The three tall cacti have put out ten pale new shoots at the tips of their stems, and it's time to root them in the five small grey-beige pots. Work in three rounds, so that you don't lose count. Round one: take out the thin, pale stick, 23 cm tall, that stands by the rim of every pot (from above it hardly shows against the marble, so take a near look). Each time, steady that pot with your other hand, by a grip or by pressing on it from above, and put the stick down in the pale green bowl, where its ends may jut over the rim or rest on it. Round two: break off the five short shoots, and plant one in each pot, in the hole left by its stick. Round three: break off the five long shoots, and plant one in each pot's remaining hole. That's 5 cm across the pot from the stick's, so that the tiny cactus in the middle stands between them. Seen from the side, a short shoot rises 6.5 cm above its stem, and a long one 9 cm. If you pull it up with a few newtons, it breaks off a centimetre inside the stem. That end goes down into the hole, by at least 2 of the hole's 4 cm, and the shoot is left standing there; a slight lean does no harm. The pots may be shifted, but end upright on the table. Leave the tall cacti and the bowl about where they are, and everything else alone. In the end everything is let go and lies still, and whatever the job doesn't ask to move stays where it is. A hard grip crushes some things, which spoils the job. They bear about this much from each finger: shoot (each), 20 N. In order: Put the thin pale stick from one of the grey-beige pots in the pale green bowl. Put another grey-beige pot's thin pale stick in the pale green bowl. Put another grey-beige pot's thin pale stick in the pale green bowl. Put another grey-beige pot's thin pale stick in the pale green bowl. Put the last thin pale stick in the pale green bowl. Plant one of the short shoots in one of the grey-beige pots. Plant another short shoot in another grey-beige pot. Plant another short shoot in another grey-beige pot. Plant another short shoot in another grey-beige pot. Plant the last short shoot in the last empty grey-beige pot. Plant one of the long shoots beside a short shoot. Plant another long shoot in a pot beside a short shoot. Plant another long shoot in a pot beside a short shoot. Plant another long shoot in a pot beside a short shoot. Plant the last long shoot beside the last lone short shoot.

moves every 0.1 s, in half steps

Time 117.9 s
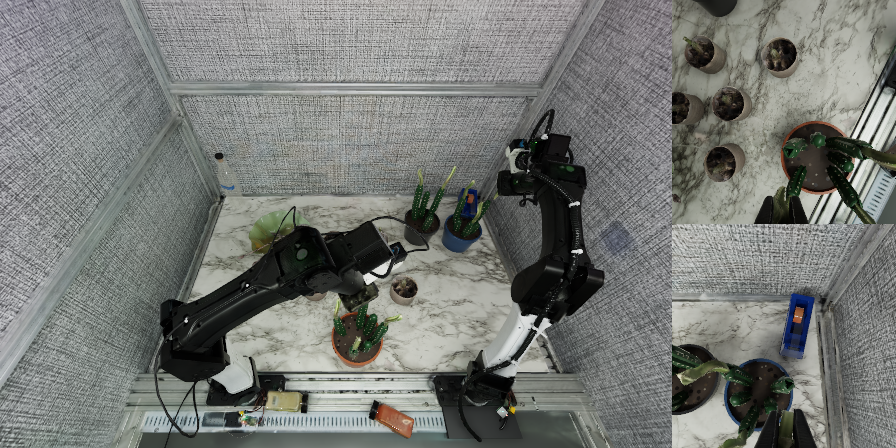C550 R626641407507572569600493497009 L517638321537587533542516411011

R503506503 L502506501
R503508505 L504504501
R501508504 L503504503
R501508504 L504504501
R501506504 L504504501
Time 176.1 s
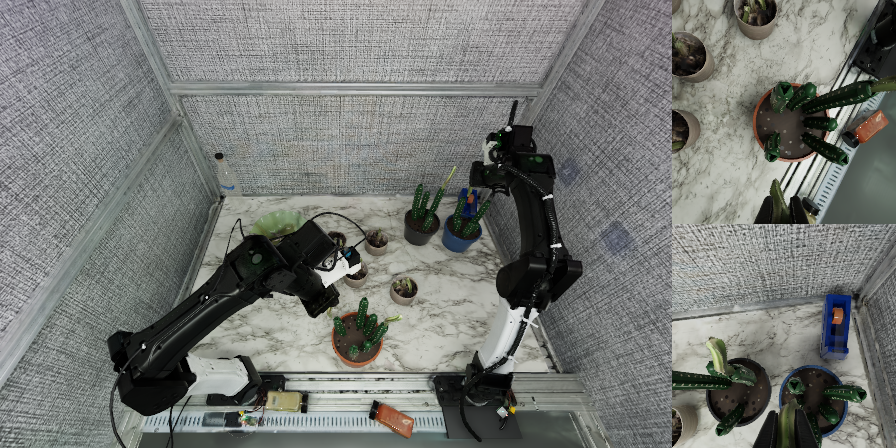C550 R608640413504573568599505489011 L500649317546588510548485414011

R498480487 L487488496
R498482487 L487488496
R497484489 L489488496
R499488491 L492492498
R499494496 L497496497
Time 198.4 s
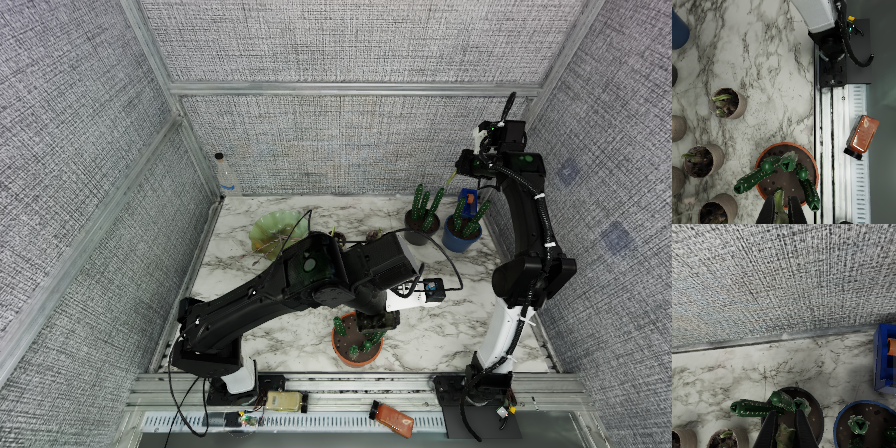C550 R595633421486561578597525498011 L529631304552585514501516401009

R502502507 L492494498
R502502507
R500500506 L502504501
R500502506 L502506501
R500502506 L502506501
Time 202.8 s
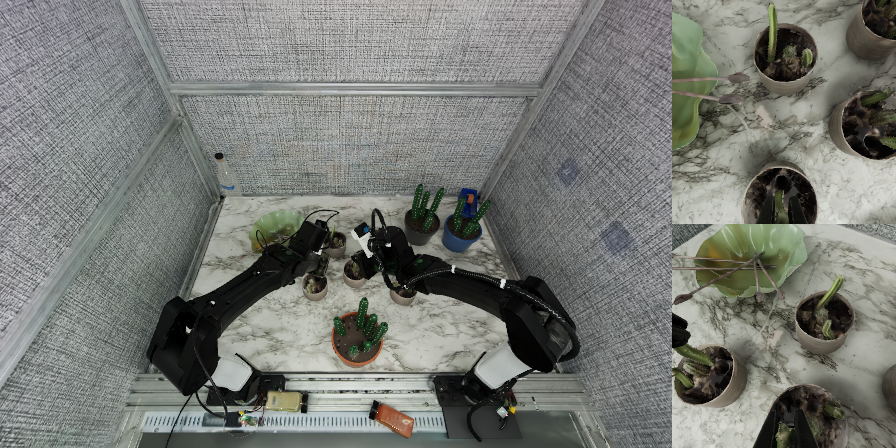C550 R515681369441560554573511568010 L487682365518581555594502466009

R499496497
R499496497
R498496499
R498496499
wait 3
R499498497 L500504500
R499498496503500503500 L500506500503500499500
R502506494 L500512500
R504512495 L498516499
R503512497499502502500 L500510500500500500500
R503508499 L500506500
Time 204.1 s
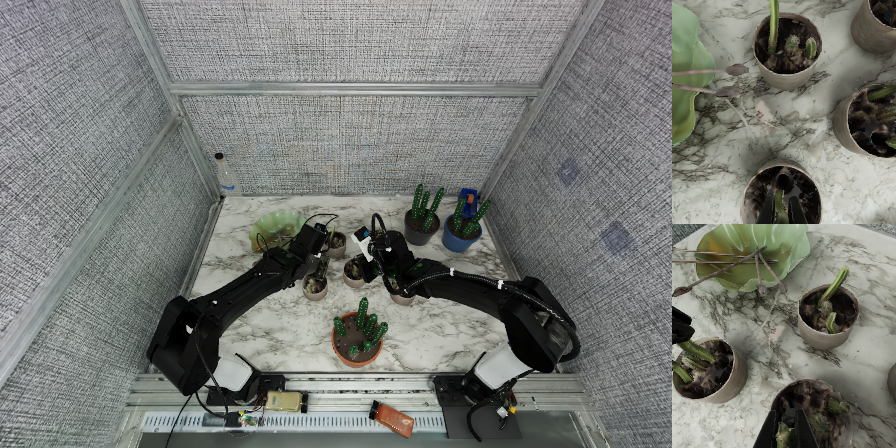C550 R515683368440560553572511568010 L487685365518582555594502466009

R502504501
R502504501
hold
hold
L502500501
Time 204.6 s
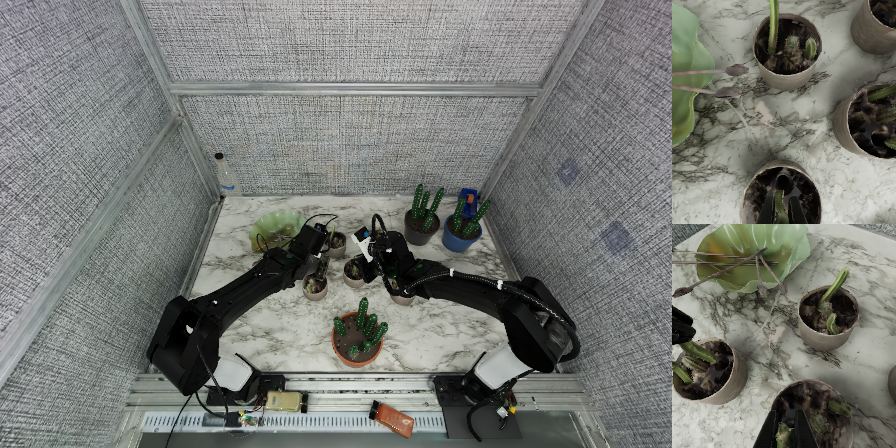C550 R515684368440559554572511568010 L487685365518582555594502466009

R500504500 L501500503
R500506500 L501504503
R499508502500500500500 L501510503503500499500
R500514500 L502516501
R500520500 L500518500
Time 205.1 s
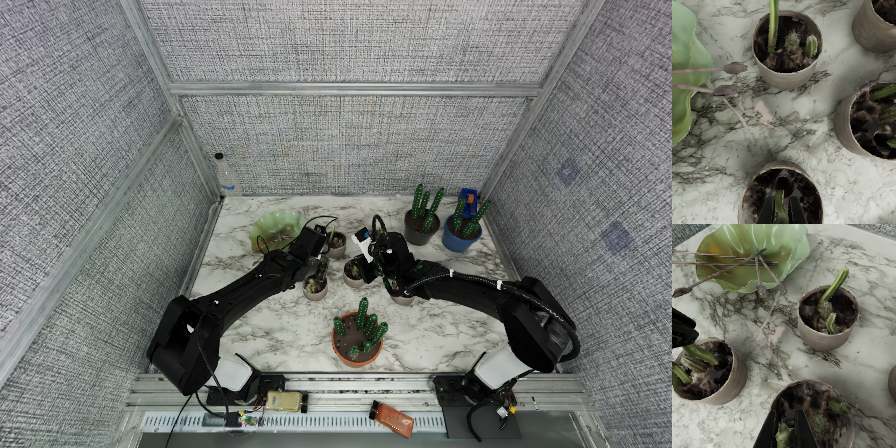C550 R516684367440558554572511568010 L487687365518581555594502466009

R500524500 L501514503
R499526502500500500500 L503514503
R497530503 L504518506
R496534505 L504522506
R498536508 L506522506
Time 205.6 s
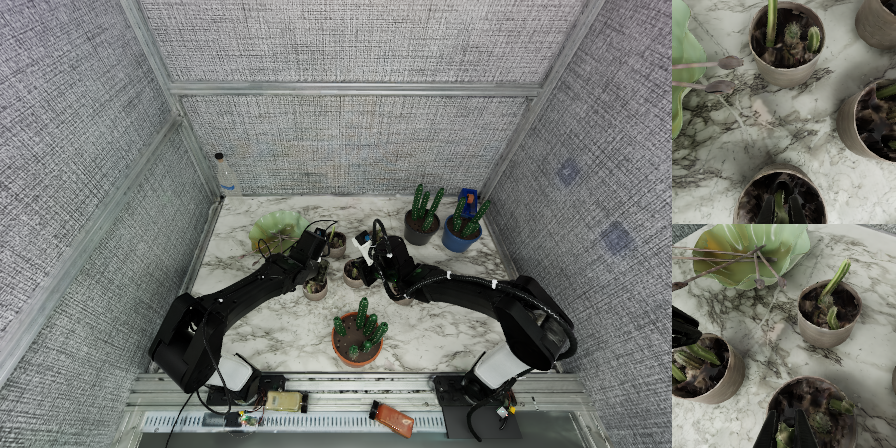C550 R516687367439558555572511568010 L487690365518581556594502466009

R497536510 L506520506
R498532508 L505516504
R500530506497500497500 L504514501497500501500
R501522504 L504508501
R503520503 L502506501
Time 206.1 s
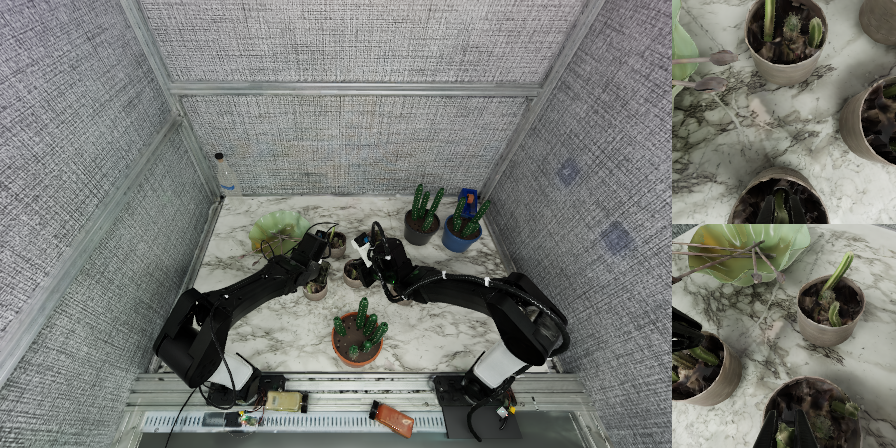C550 R515690368439557555572511568010 L487693366518581555594502466009

R503520503 L503502499
R503520503
R501520503
R501520503
R501518503
R502514501
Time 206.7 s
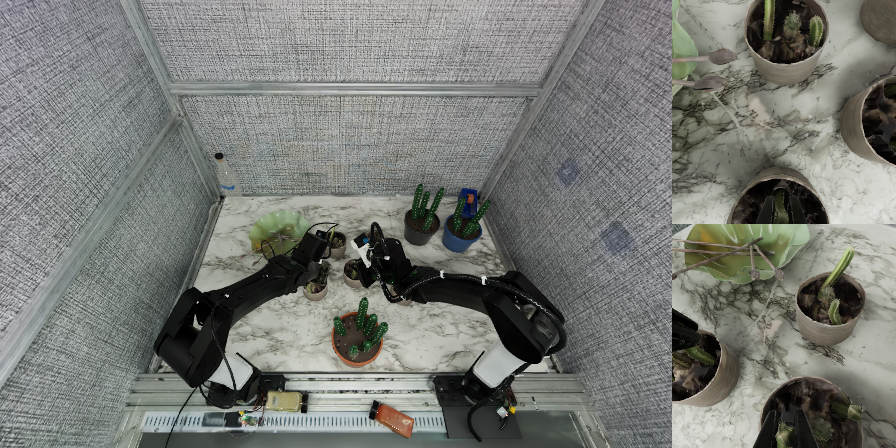C550 R515691368440558555572511568010 L487694366518582555594502466009

R501508498
R499506496
R499504496
R499504496
R499504496
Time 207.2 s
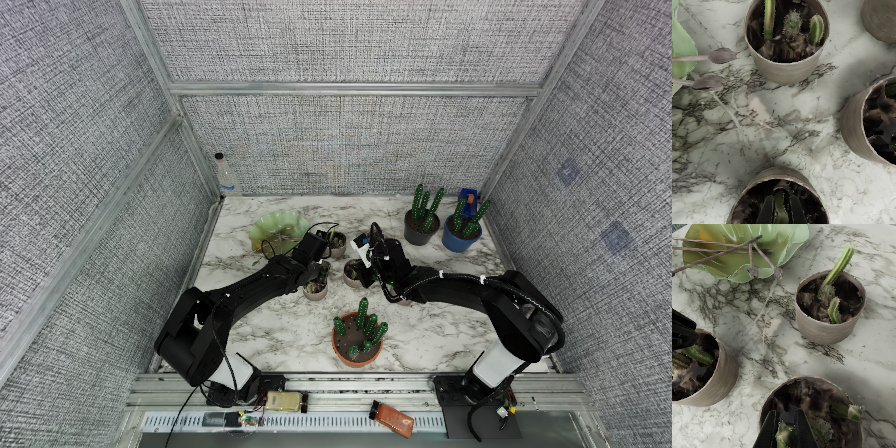C550 R515692368440558555572511568010 L487694366518582555594502466009

R501504496
R501504496
R501504496
R499504496
hold
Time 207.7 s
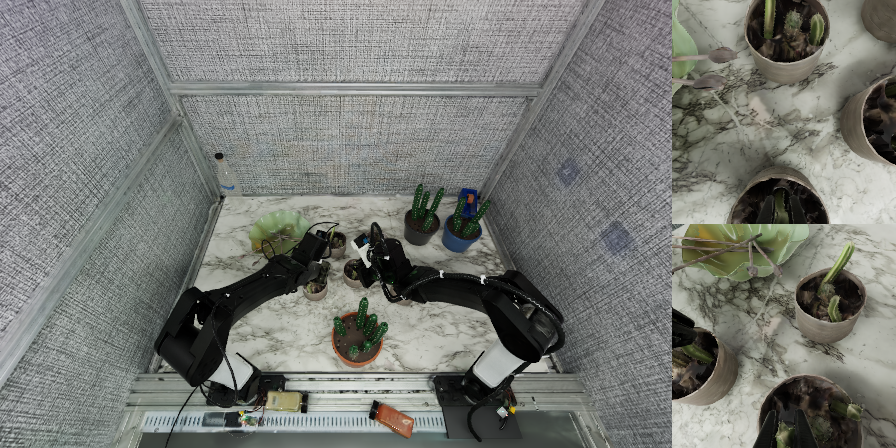C550 R515692368440559554572511568010 L487694366518582555594502467009

hold
hold
hold
R503496499498500499511 L498494499500500500512
R503494497498500499511 L497492497499500502512
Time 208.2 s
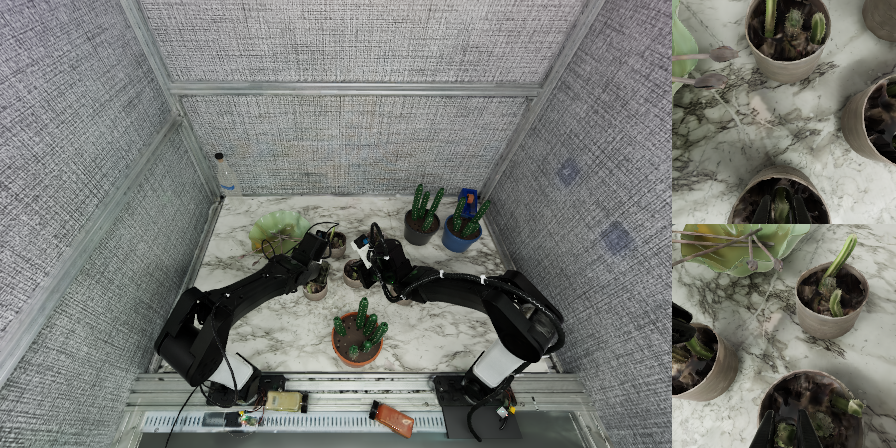C550 R516694367440561552572512568017 L487694366517582554594503467017

R503472499498500499508 L496476492499500502507
R501446503 L497462491
R506420506507506504500 L497442482496506501500
R510402507511510506500 L498430472494512500500
R521398492516512509500 L492424453487522502500
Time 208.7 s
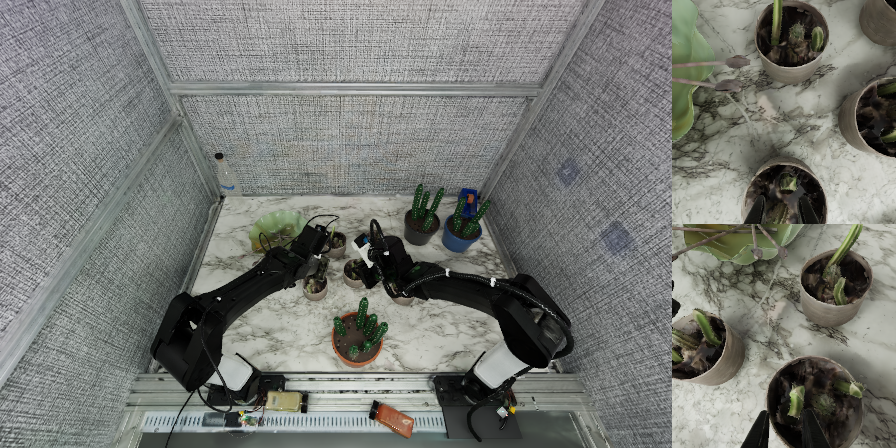C550 R517689365442565549572513568021 L486685364516584553594504466020

R532404479517516512500 L484430434478530503500
R558412439507506504500 L463438406486532504500
R578422403495496496500 L446442388498532499500
R576408420503498499519 L445440396508520494520
R566402446511500506519 L455438418511510491520
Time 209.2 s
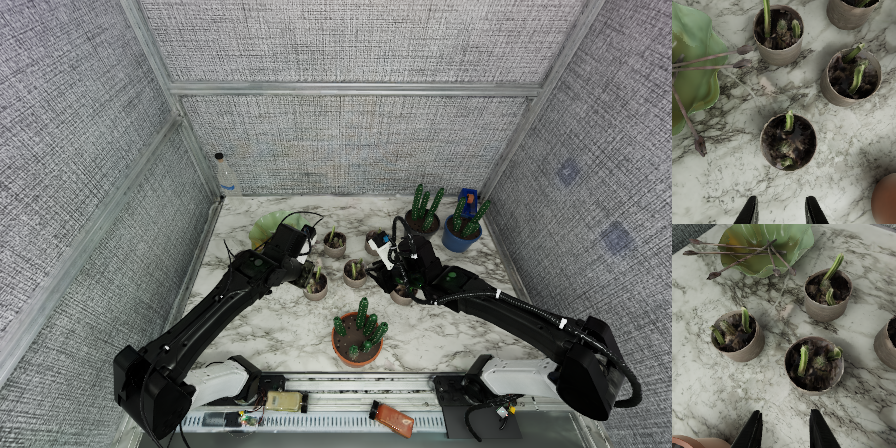C550 R527671352439561551571513569034 L478668350523582553589504455034

R542440476511502504511 L479468455504506495511
R525470495508504502500 L493498477496506499500
R509484505506504500500 L501510490496506501500
R506482508508504502500 L506506494498506499500
R503478509510504503500 L508504496499506497500
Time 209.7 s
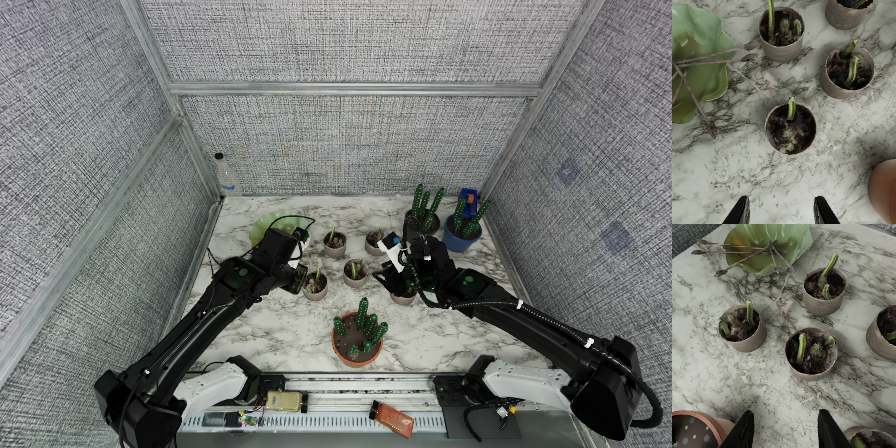C550 R531668349440562551571513569040 L475665346524581554589504455039

R503476511511504506500 L508504496499506497500
R503476511511504506500 L507504498
R501476511511504506500 L505504497
R501480509510502503500 L503504499
R500488506506502502500
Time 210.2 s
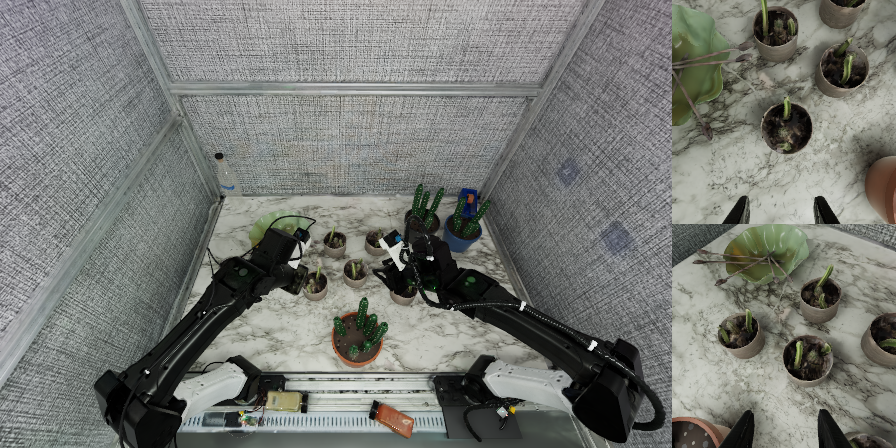C550 R531666350439559553572512569040 L476666345525581552588503453039

R501494504
hold
hold
L501498503
L501496503
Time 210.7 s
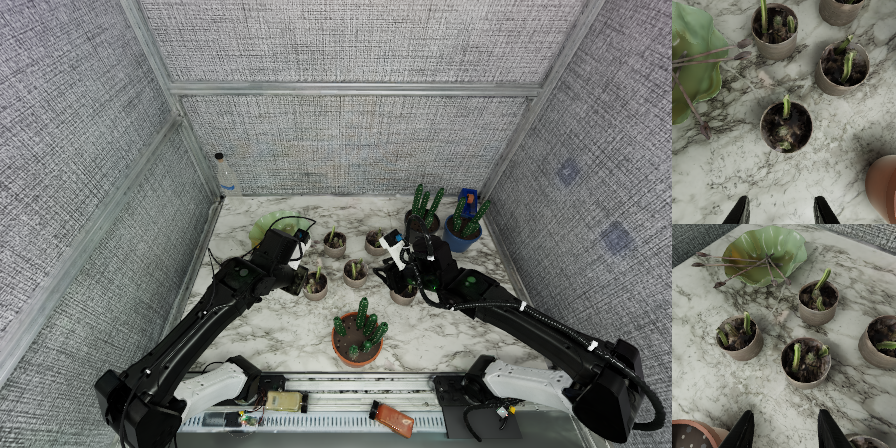C550 R531665351439558554572511568040 L476666345525582552588503453039

hold
hold
hold
hold
hold
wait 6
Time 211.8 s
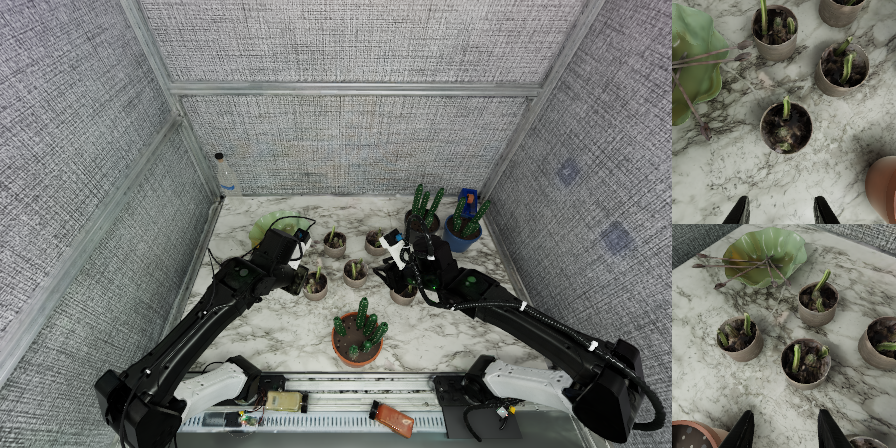C550 R531665351439558554572511568040 L476666346526581552588503453039

hold
hold
hold
hold
hold
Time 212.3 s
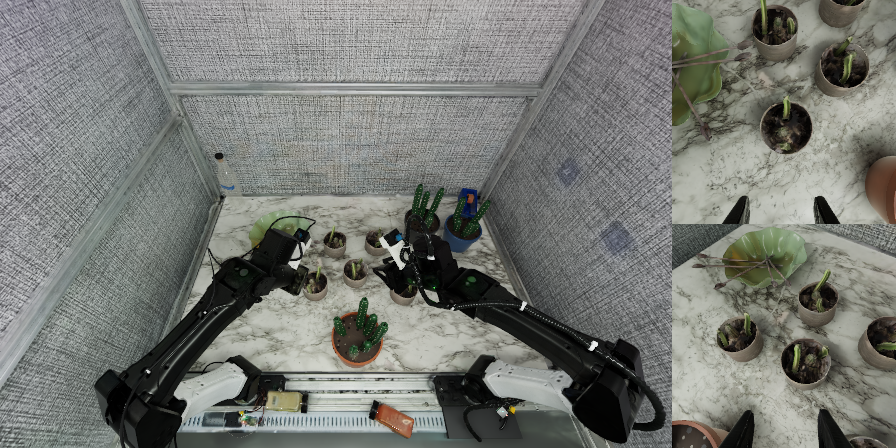C550 R531665351439558554572511568040 L476666346526581552588503453039

done
